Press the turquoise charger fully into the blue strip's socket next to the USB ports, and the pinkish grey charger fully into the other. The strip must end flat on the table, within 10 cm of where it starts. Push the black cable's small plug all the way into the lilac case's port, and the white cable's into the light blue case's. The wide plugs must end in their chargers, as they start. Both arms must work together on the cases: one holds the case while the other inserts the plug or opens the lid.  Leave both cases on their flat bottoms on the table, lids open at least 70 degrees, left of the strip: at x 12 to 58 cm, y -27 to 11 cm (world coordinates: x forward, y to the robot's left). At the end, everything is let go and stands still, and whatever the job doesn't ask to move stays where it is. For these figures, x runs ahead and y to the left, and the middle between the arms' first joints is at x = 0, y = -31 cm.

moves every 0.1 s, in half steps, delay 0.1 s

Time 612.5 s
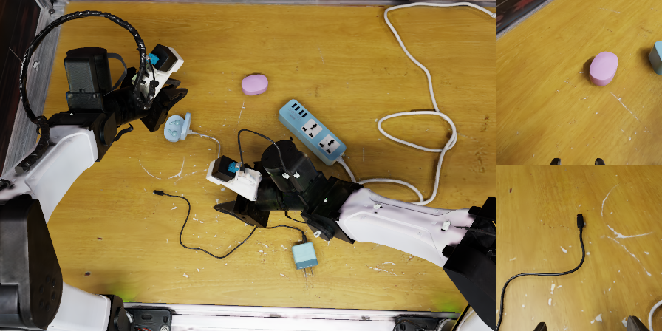C571 R485683290418556512523512597049 L467669342562554556563508423021

R500464500506506509494 L556550509469522533513
R502468502506504509494 L550546508474520528507
R502472500505504507494 L554548508471522531513
R504472499505502507494 L553554502467524536513
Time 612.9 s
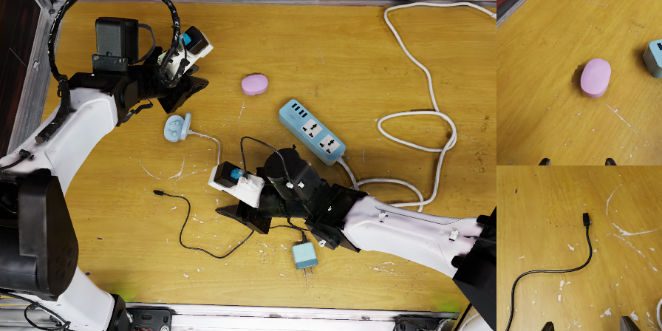C571 R485682289418555514524512596040 L476668347561564546553510416037

R504472499505502507494 L539552504470518529507
R502474498503502506494 L550552498469522531513
R498480500503500506494 L554556493463524536513
R498492500500500502494 L540552498471520531507
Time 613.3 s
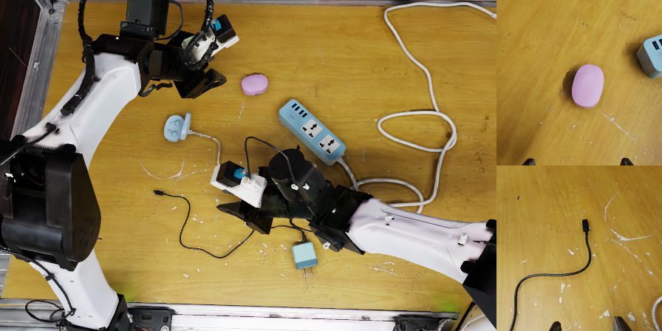C571 R486679289417553515525511596032 L484669352556575535544509410055

R500502498500500500495 L545558493469524533513
R502504498 L540564482463524536513
R502504498 L537560492467520534507
L525576478470516527500
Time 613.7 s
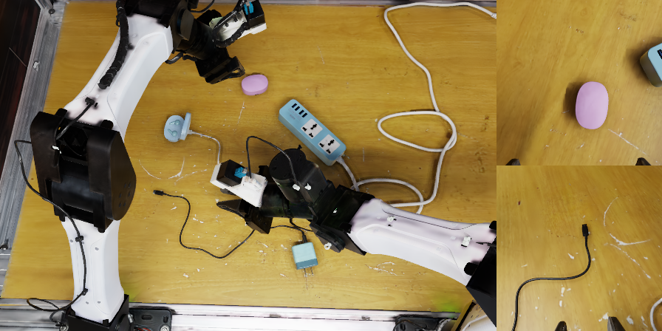C571 R485679289416552516525511596027 L493669359550583525532509406070

L512588460469510523500
L507588467473508519500
L509578480480506515500
L512568484484506513500
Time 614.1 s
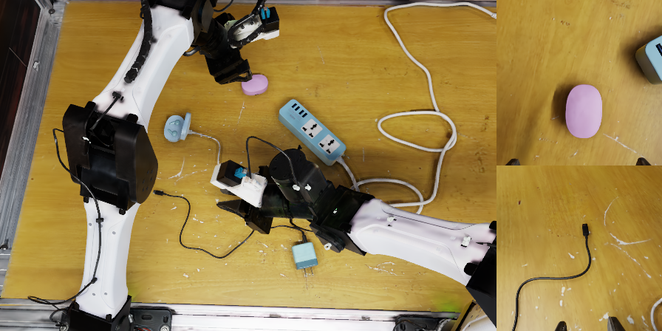C571 R485679289416552516525511596027 L496675359544588516528504404070

L511562482485506510500
L514558484487506510500
L512558486487506510500
L512560488487506510500
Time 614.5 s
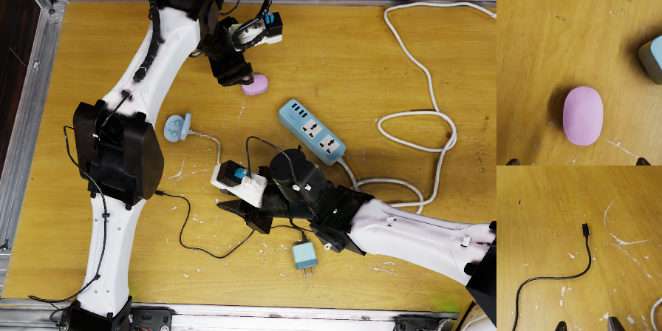C571 R485679289416552516525511596027 L497678359543589514526503404070

L512558486485506510500
L509554480485504508500
L507548479487504508500
L504546475487504508500
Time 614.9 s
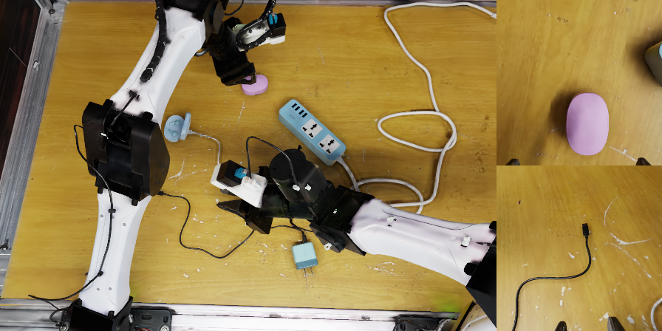C571 R485679289416552516525511596027 L498680360542590514525503403070

L504546477487504508500
L504546477487504508500
L503542479487502508500
L499536484489502506500
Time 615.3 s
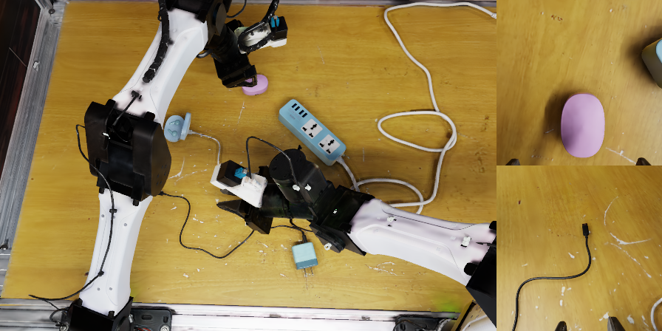C571 R485679289416552516525511596027 L499682359541591512524502403070

L496522490492500503500
L495506497
L498496500
L498494502
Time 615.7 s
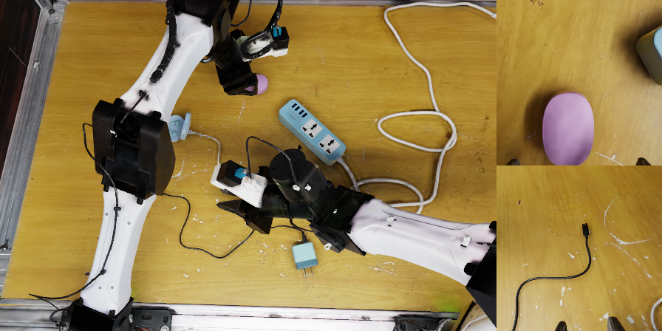C571 R485679289416552516525511596027 L499686357539592507524498403070

L499492504
L501492504
L501492504
L502492502
L500492502
L502492502
L502492502
L502492502
L500492502
L500492502
L500492502
L502494502
L502494502
L502494502
L500494502
L500494502
L509500507504502487500
L520508513508504474500
L527518516508506464500
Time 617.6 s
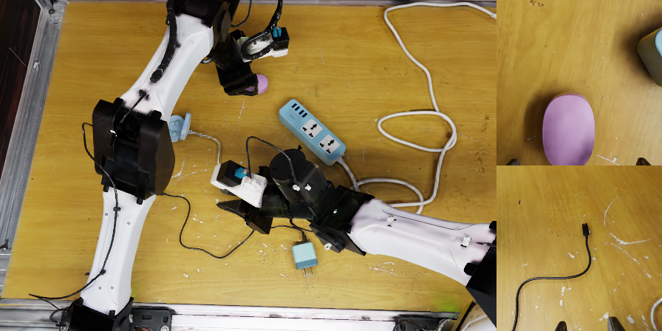C571 R485679289416552516525511596027 L499687357540591507523498403071

L526518524512506460500
L521526529513504468500
L516530524511502478500
L513518520510502486500
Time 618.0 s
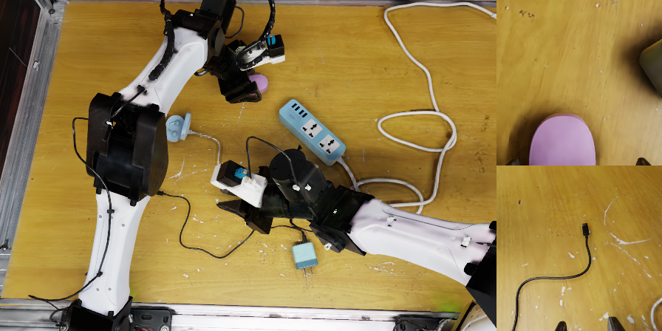C571 R485679289416552516525511596027 L502694357552585508521496402071

L513516516509502491500
L508522509505502493500
L505524503501502494494
L502520500499502496494
